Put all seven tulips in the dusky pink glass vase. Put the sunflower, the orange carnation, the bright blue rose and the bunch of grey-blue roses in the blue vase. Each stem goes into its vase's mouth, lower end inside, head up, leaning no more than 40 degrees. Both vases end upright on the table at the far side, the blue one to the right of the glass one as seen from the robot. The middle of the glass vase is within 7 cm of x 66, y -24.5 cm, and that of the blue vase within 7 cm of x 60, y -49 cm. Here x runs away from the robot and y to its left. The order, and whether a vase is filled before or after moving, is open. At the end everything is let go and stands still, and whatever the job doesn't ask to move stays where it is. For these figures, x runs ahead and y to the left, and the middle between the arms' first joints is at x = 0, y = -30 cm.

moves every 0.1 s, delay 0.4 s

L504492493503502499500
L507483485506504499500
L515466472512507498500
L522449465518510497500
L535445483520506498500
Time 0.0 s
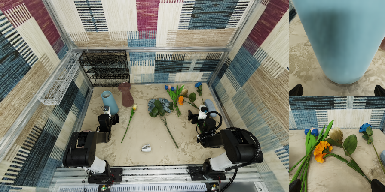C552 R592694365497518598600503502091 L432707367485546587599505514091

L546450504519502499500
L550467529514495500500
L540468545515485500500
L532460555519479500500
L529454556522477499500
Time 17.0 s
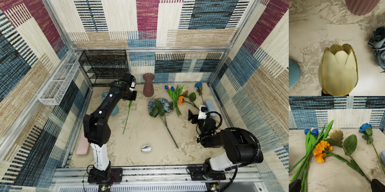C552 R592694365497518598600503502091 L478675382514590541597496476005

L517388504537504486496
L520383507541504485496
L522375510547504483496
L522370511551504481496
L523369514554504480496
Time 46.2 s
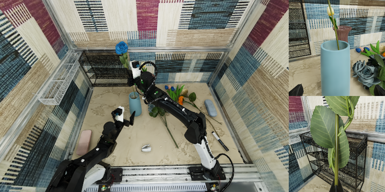C552 R473627394440497580580507560000 L474669355538501592592500462090

R498505504502502501500
R498505504502502501500
R498506504
R498507504
R498509504
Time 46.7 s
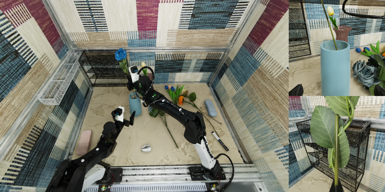C552 R473633394440500580580506560000 L474669355538501592592500462090

R497510503
R497510502
R498506501
hold
R501498500
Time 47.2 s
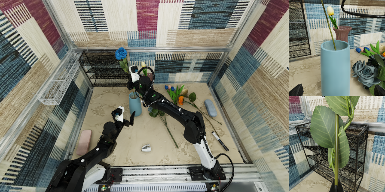C552 R473633395441497581581506559000 L474669355538501592592500462090

R501497500
R501497500
R501497500
R501498500
R501498500
R501498500
R501498500
R501498500
R501495500500500501540
R501492499500500501540
R502488499500500501534
R502483499500500501509
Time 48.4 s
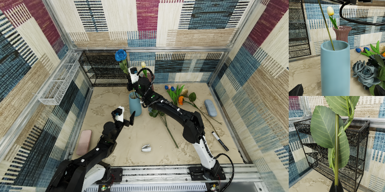C552 R472635396442498581581506558000 L474669355538501592592500462090

R509481489500500500505
R515483481
R526484465
R535469451
R546457444501500502500
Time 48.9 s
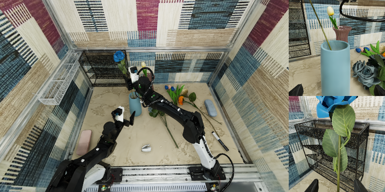C552 R472633395442497581581506559047 L474669355538501592592500462090

R552451445502500503500
R564474464496500497500
R571503482489499489500
R575534500481498481500
R577556510476497476500
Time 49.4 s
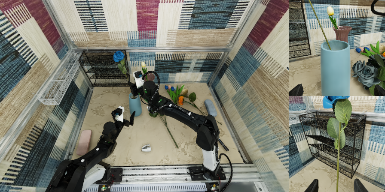C552 R482633381441505581581504559047 L474669355538501592592500462090

R573567508473494473500
R569570502471492472500
R569568497470490473500
R569560495471490474500
R569554495472490476500
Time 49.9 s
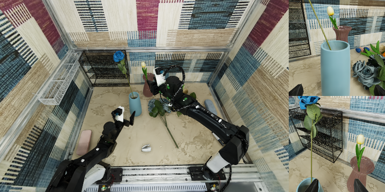C552 R512630379445520581583501555047 L474669355538501592592500462090

R568559496471489476500
R568567494469489475500
R569567492467490475500
R570564490468490476500
R571559489468491477500
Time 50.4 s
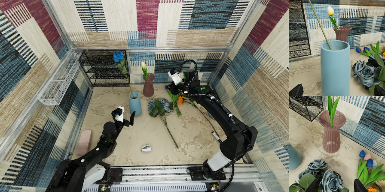C552 R546651386458560567581492558047 L474669355538501592592500462090

R574558487468492477500
R575557486467492476500
R565551482469493479500
R554544478472494482500
R532529472477495488500
